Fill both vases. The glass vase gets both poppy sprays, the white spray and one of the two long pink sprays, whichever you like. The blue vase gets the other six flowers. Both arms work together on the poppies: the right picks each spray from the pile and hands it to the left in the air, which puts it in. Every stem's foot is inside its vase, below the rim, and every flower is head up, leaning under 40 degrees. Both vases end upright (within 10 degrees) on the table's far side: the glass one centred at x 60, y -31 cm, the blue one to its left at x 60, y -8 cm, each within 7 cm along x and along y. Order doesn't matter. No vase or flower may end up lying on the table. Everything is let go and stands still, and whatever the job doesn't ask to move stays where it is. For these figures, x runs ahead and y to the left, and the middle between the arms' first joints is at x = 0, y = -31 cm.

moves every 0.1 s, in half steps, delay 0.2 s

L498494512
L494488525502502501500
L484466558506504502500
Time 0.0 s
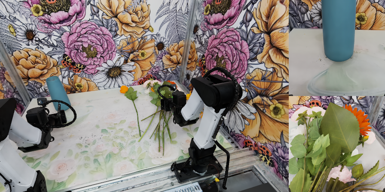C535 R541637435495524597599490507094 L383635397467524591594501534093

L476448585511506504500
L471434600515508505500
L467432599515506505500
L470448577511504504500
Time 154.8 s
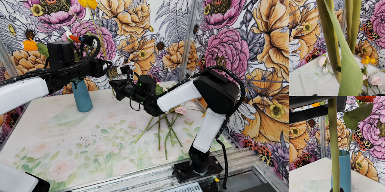C535 R460589403415484550551500586005 L463569402558513581582489443033

L499492502
R501504498 L500492500
R501504498 L500494500
R501504498 L500494500
R499504496 L500494500
R501502496 L500494500
R501502498 L500494500
R501504498 L500494500
R499502496 L500494500
R501504498 L498494499
R501504498 L498494499
R501504498 L498494499
R501504498 L500494500
R499504497 L500494500
R501504498 L500496500
R499504497 L500496500
R499504497499498497520 L500496500
R499504497499498497520 L500496500
R501504498498498499515
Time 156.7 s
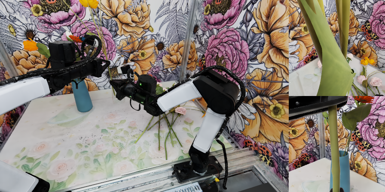C535 R460589403415483551551500586007 L464568402558512580581489443004

R503498503 L498518499496500505497
R503496505495502503500 L500524500496500507497
R503496505495502503500 L500524500496500507497
R503496505495502503500 L500522500494500506497
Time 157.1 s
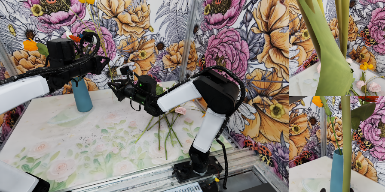C535 R460590402414485549550497587023 L464565402559508581581489442004

R503496505495502503500 L500522500494500505497
R508496500 L500522500494500505497
R511492497 L498520499494500505497
R524490489 L500520500494500505497
R535490481 L500518500
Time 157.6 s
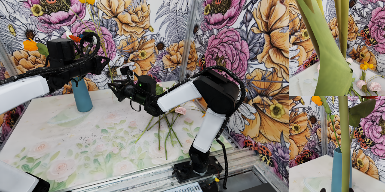C535 R460591402414486549550499587023 L464565402559509581581489442003

R551494472500502500500 L496508513499496502497
R560496468 L491496531504492499497
R565506472494508498493 L484486558509486499497
R562518481490512497494 L480472578513480498497
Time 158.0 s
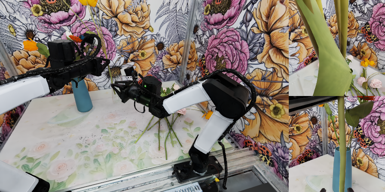C535 R465590398414486549549500587023 L464567403558512581581490443003

R548524494489514496500 L477454575518480497497
R541532504483518495500 L472438577525478495497
R535536509479522494500 L471432581526476496497
R538538512477526493500 L470432591526474496497
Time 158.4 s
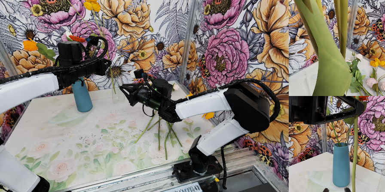C535 R475591394415487552552503585018 L463571413552514584585491449004

R529530509483522495500 L471444573520478496497
R526536512481524494500 L471448573520480496497
R525540514477526493500 L470448577520478496497
R527542513475528492500 L470444591522476496497
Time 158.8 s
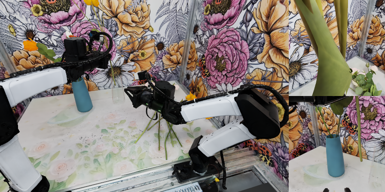C535 R480594394420494560559509580018 L460568425543509590590494457004

R524532511480524496500 L472452569518480497497
R527534513476528495500 L472456569518482497497
R529540513473532494500 L473454573518482497497
R526532510476528495500 L476452566518484495497
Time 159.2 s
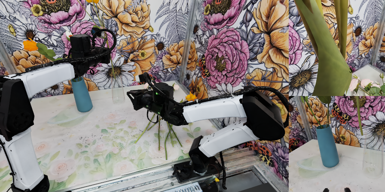C535 R482600395426503568567516572018 L458566437535505593594496465004

R530530511474532496500 L479462554516486496497
R534526513470536497500 L483468543512490495497
R536526511467540498500 L487462529512492495497
R538524512465544498500 L486466519511494497497
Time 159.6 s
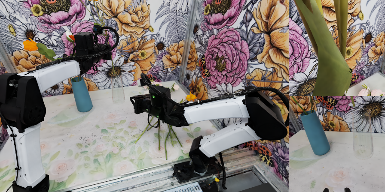C535 R486608395435517574576522561018 L457565447530502596596497471004

R540530512463544497500 L485474508509496497497
R540536512462544495500 L487476507508496496497
R541544510461544492500 L487476507508496496497
R541548509461544490500 L487476507508496496497
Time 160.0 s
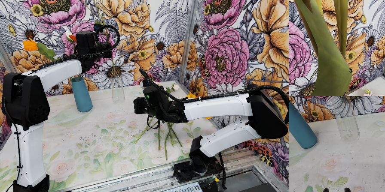C535 R491613396449532580585530542018 L457563449528500596596498472004

R540546506461544490500 L490478505507498498497
R541544504461542490500 L492484504505498497497
R541542504461542490500 L497490503
R542540505463542491500
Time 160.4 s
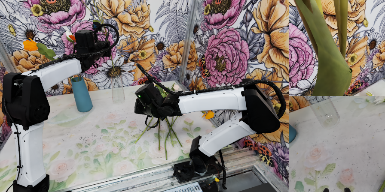C535 R495621396465551579592534519018 L455561450527497596596498473004

R542542507461542490500
R541544504461542490500
R537544503459540490500
R535544500459538491500
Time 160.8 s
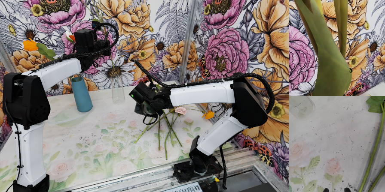C535 R500627397482567572595531494018 L455560450526496596596498474004

R536544499459538491500
R537544497457536491500
R535544496457536489500
R535544496457536489500
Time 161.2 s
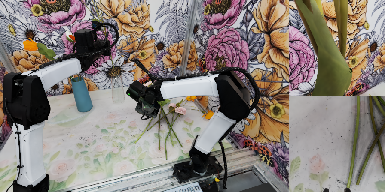C535 R505634397497581559592525470018 L455560450526496596596498474004

R533542495459534490500
R531538495463530491500
R525530493468524490500
R520522496474518490500
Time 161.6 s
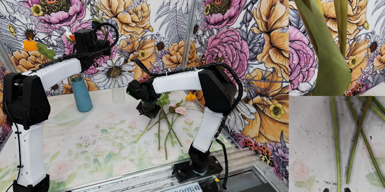C535 R509641398509591542585515450018 L455560450526496596596497474004

R518518497478514491500
R519516500481514492500
R519514500484512491500
R516512503486510490500
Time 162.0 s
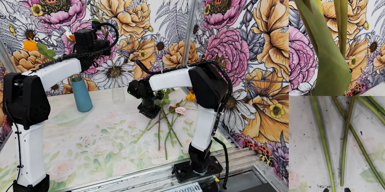C535 R511645398514595529580507440018 L455560450526496596596497474004

R515512507488508490500
R513508504490504491500
R514506502492502491500
R511502499494500492500
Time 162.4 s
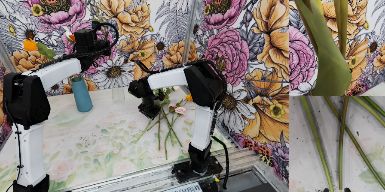C535 R512647399516596524577504436018 L455560450526496596596497474004

R511502499494500492500
R511502499496500492500
R511500499496500492500
R510500501496500492500
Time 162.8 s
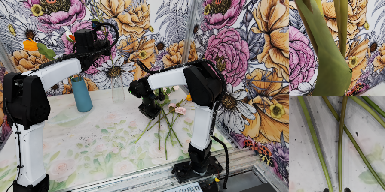C535 R512647399516596523576503435018 L455560450526496596596497474004

R508500500498500493500
R506500500
R504500499
hold
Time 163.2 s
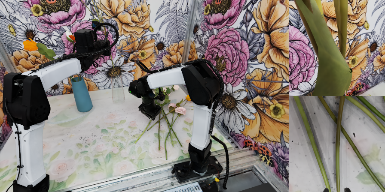C535 R513647399518596521576500435018 L455560450526496596596497474004

hold
hold
hold
hold
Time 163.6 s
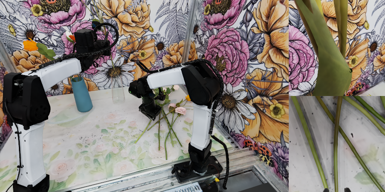C535 R514647399519596521576499435018 L455560450526496596596497474004

hold
hold
hold
R498508508501500503500 L500502500503502499497
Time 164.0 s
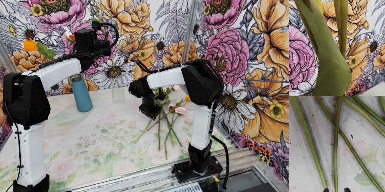C535 R514647399520596521576499435018 L455560450526496596596497474004

R494516513503500503500 L499504502504502499497
R494530519505500504500 L501520504507502498497
R498544520505498504500 L500538508507500498497
R505556518 L498564514
R509560518 L499574518502500501497
R509556518 L499582525497500501497
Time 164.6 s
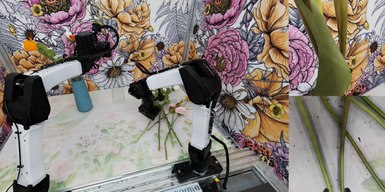C535 R513651401519595523576501435018 L455563451526495596596497474004

R508550515502500501500 L499588529493500502497
R505534510 L497566522495500503497
R504530508 L499568525491500503497
R509528505 L500572527488500505497
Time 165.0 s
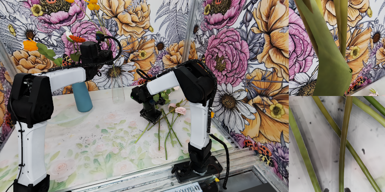C535 R515659403519595523576500435018 L456575454526498596596497474004

R510526501 L499564525488500505497
R513524500498500499500 L499574529484500505497
R511520497 L499574529481500507497
R509518497496500499500 L498560527484500505497
